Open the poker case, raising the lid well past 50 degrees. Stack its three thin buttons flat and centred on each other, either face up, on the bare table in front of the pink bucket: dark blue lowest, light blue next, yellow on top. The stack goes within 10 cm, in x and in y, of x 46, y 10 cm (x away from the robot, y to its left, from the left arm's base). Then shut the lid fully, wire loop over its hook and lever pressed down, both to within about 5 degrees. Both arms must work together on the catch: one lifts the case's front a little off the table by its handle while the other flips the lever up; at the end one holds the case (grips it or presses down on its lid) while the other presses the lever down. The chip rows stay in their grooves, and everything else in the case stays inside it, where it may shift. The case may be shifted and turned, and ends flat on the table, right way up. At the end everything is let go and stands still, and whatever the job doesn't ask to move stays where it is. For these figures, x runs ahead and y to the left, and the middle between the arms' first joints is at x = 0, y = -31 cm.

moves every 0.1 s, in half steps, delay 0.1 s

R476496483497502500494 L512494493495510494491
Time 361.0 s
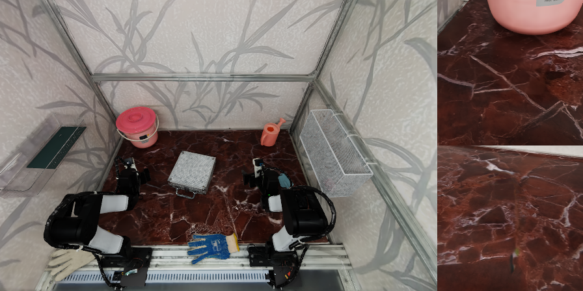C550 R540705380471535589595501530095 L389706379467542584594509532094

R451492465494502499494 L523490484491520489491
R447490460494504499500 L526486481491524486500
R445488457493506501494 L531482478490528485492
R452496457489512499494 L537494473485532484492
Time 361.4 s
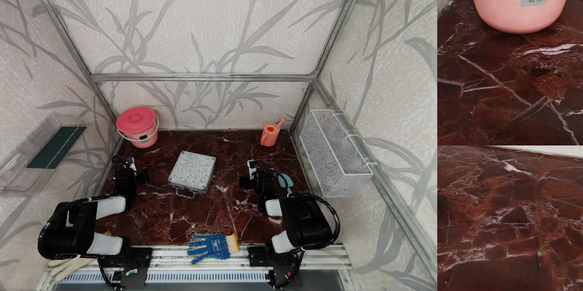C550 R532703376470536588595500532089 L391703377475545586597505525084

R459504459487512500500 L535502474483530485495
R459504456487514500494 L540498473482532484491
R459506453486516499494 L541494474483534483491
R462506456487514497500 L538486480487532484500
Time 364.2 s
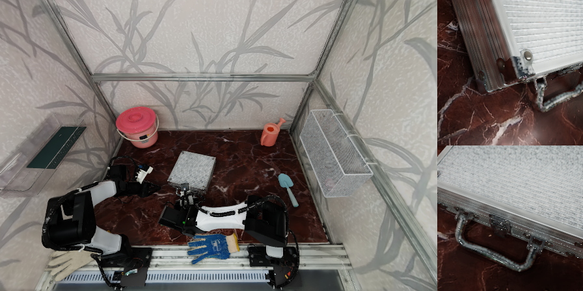C550 R463700337486560579599502516046 L424711356572561534568448449031

R483500488499508493500 L526494491497518484500
R484500487501506492500 L525496490499518486500
R490500490501506492500 L522492492499516486500
R494500492501506492500 L522490492500514487500
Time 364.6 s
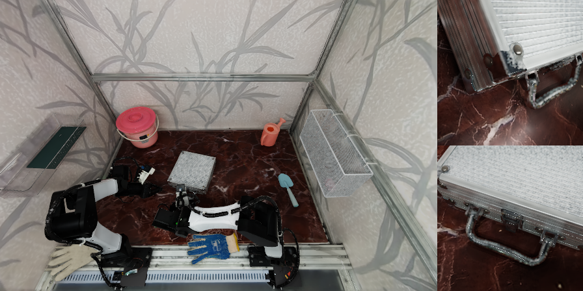C550 R459700335488562578599502514043 L426713355576559528563445446026

R495500494502504493500 L522490492497512487500
R494500492502504493500 L522490492497512487500
R492500491502504493500 L519492492497512487500
R495500494502504493500 L516490495498510488500
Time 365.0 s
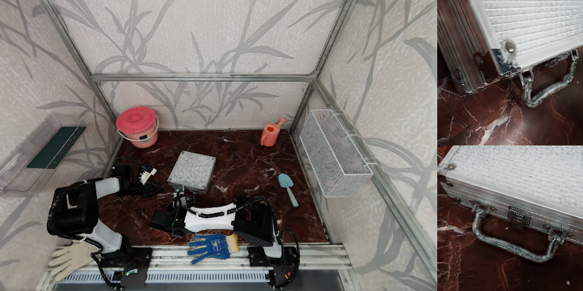C550 R456701334489563577599502512043 L427714355578558525560443443026

R501498494502502493500 L513486494498508488500
R506498498504502492500 L512484496500506490500
R506498498504502492500 L512484496500506490500
R506498498503502495500 L512484496498504491500
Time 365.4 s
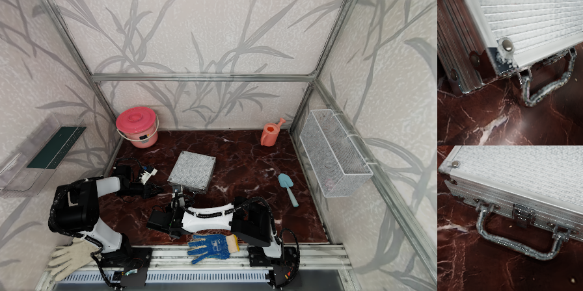C550 R455701334490563577599502512043 L428714354579557523558443442026

R505498496503502495500 L510488497498504491500
R504496499503502495500 L507492497498502494500
R504498499 L503496497
R504498502
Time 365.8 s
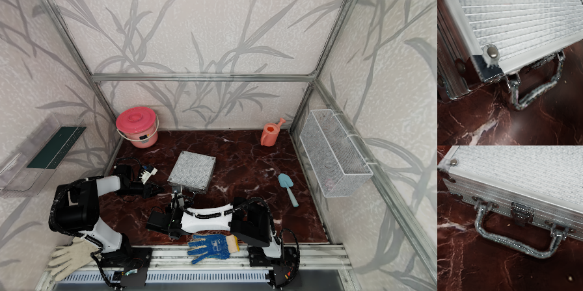C550 R455701334491563577599500511043 L429712354581554522555440442026

hold
hold
hold
hold
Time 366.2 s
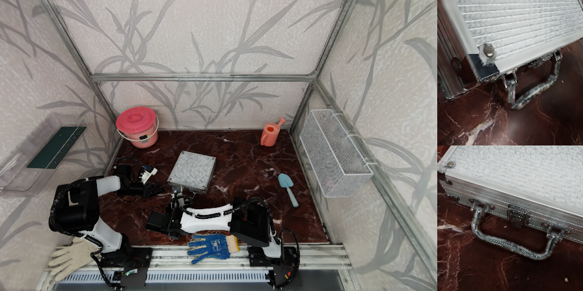C550 R456701334492562578599499511043 L429712354582553521554440442026

hold
L515512503
L531522503
L542534502
L542542502
L538542508498492501500
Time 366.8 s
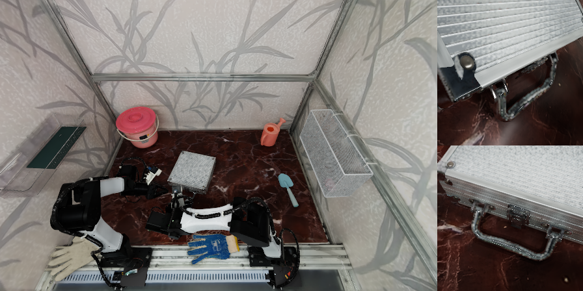C550 R456701334492562578599499511043 L435714353583553519552439440026

L531538516501492504500
L518528516504490505500
L512524518504490505500
L510522515502490506500
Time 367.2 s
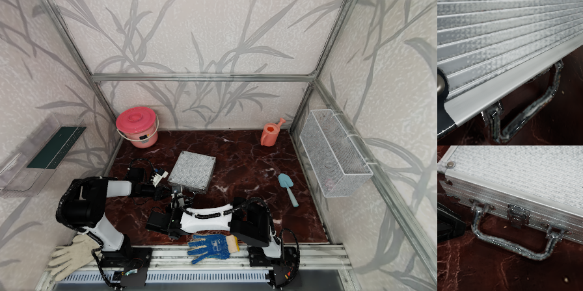C550 R456701334492562578599499511043 L441718353583552518551438441026

L509522514501492504500
L508520509499494506500
L506520508499494506500
L508518506499494506500
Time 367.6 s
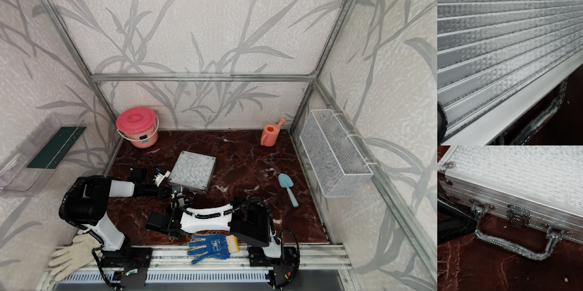C550 R456701334492562578599499511043 L443720355583552519552438441026

L509516508502494506500
L509516508502492506500
L505516506499492506500
L502512506501494504500
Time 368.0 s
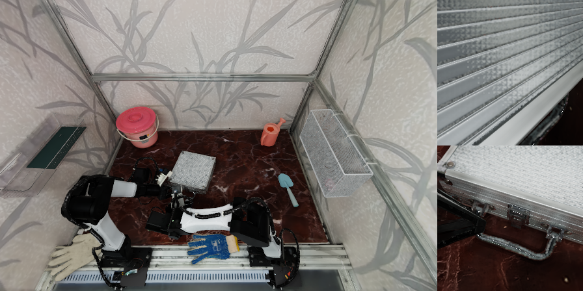C550 R456701334492562578599499511043 L446721356583552519552439441026

L498510504501494504500
L497508505503496503500
L495508504503496503500
L495508504503496503500
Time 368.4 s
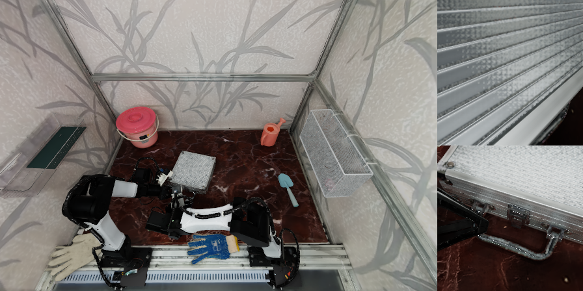C550 R456701334492562578599499511043 L446721356583553520553438442026

L497508503
L497508500
L497506500
L497504500
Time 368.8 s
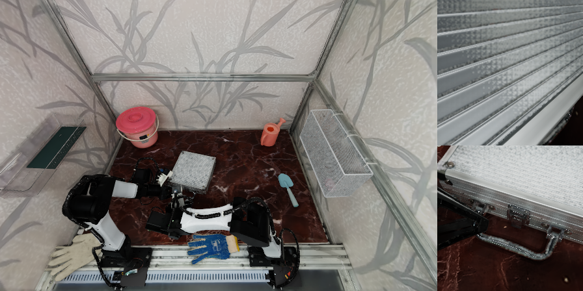C550 R456701334492562578599499511043 L446722356582553521554440441026

L499504498
L497504497
L497504497
L497504497
L497504497
L497504497
L497504497
L497504497
L499504498
L499504498
L499504498
L499504498
L499504498
L499504498
L499502498
hold
L500502497498500501473
L500502497498500501473
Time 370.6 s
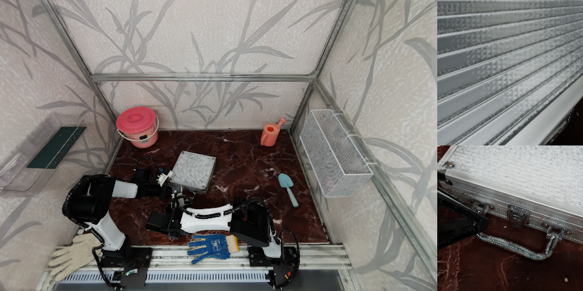C550 R456701334492562578599499511043 L446722357582553522555440442020

L503500497500502500486
L503502497501502502487
R511502504 L503502497501502502487
R520504509503502500500 L503502497
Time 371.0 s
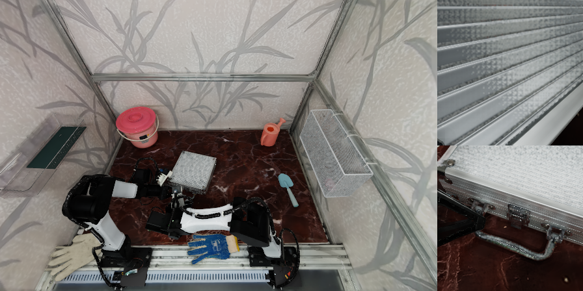C550 R456701334492562578599499511043 L445722356582553522555439443013

R529504513504504502500 L504494499506502501490
R527492517507504505500 L504488499510502500490
R523480522509504508500 L504482502516502497490
R524470527510506512500 L505476503523502497490
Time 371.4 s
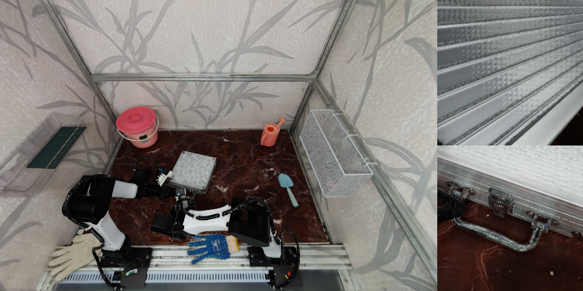C550 R461707334496563578599494511043 L445722356582553522555439443013

R526466528512506511500 L511472504529500494490
R526468528512506511500 L517468505531496493490
R526468528513506510500 L530466502532490492490
R527470527513506510500 L542462502529484492490
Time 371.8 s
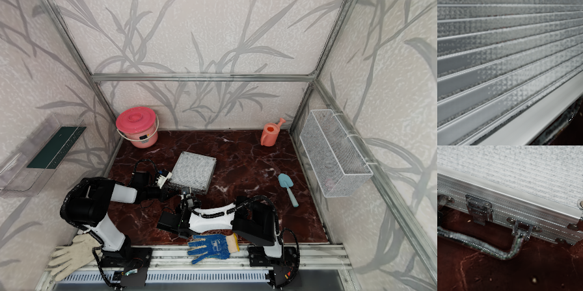C550 R466707336496562578599495509043 L446722355581551529557445439013

R526470528513506510500 L554462503525480493490
R524470527513506510500 L556464506519478492490
R516468523513506510500 L543464512516480492490
R507466518513504510500 L537464514514482491490
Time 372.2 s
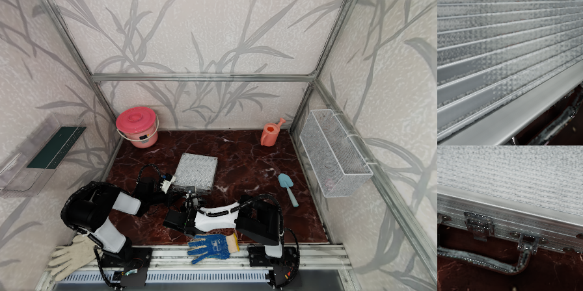C550 R471708338498560580600495507043 L453721352577550539563450440012

R500466516510504510500 L531464516512482490490
R499466514509504508500 L531464516512484490490
R500466513509504508500 L527464517512484490490
R500466513509504508500 L525464518512486490490
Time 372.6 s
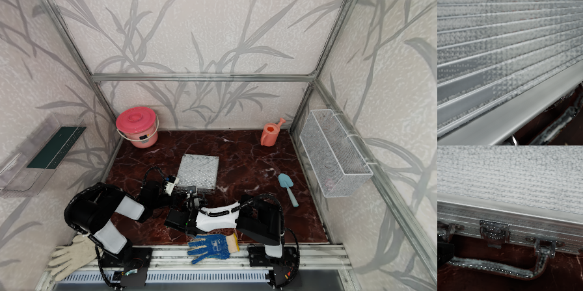C550 R471708339498559581600495506043 L457721351574550545567451445012

R500466513509504508500 L525464518512488490490
R500470510506502508500 L525464518511488488490
R498480507504502505500 L521464519511490488490
R500490503 L519464520511492488490
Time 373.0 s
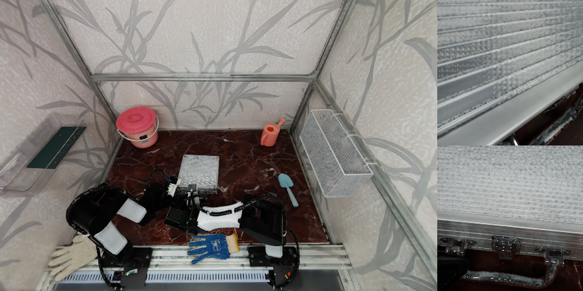C550 R471704340497556582600498505043 L460721351571551549570451448012

L515464521511494488490
L512464521511496488490
L509466521511496488490
L509466521511498488490
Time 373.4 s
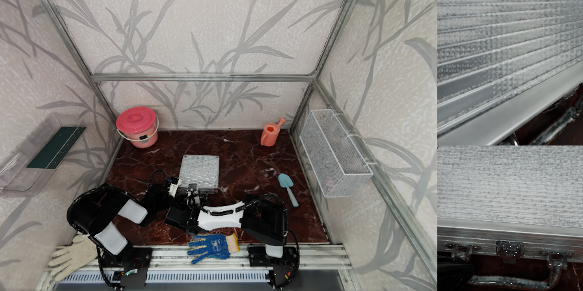C550 R471704340497556583600499505043 L460721350570551550571452449012

L509464521511498488490
L509466521511498488490
L509466521511498488490
L511466520511498488490
L510466518511498491490
L511468517511498491490
L510468518511498491490
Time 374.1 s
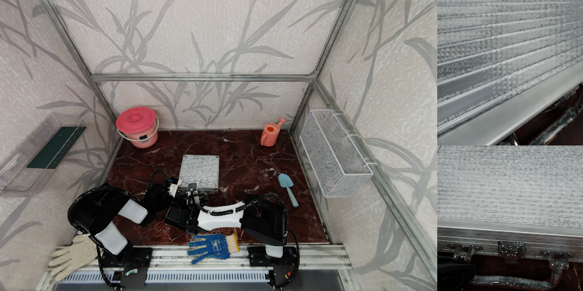C550 R471703340497556583600499505043 L460721351570550550571451449012

L508468516511498491490
L508470516511500491490
L510470515511500491490
L510470515511500491490
L509472514509500492490
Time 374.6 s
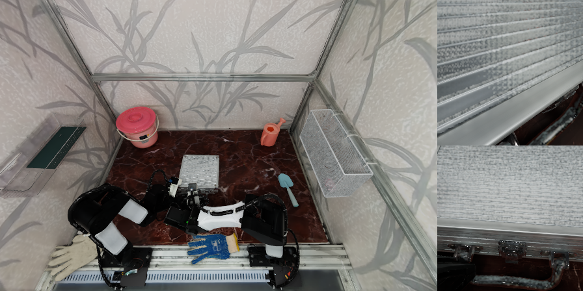C550 R471703340497556583600499505043 L461721351570550551571451449012

L507474512508500494490
L506480511506500495490
L506482508505500496490
L506484508505500496490
